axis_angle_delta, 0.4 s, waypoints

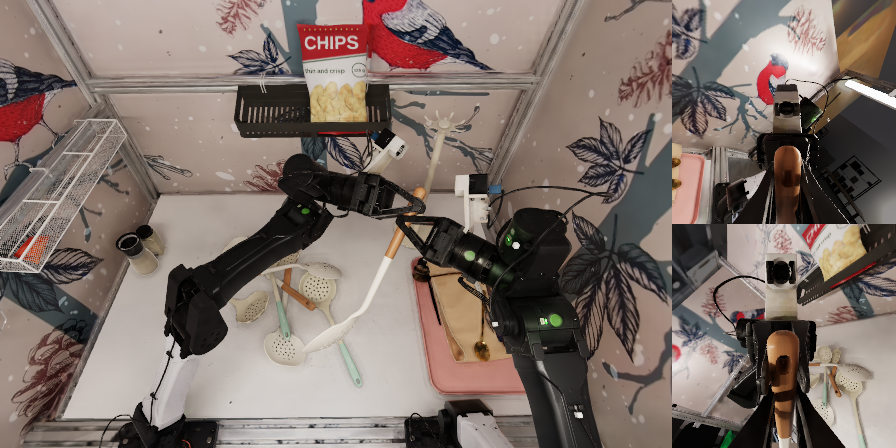R 241 -169 445, 64 76 -9, 47 -48 -75, 20. L 259 -183 466, -48 -86 20, -49 45 75, 21. Camera -113 -56 874, 64 0 -77, -1 -100 0

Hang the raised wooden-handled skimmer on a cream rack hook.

right position: 0.5 -0.5 -0.5; rotation: -0.60 -0.80 -0.04 20.8; gripper: 0.0
left position: -0.6 0.2 0.0; rotation: -0.57 -0.82 -0.02 21.6; gripper: 0.0
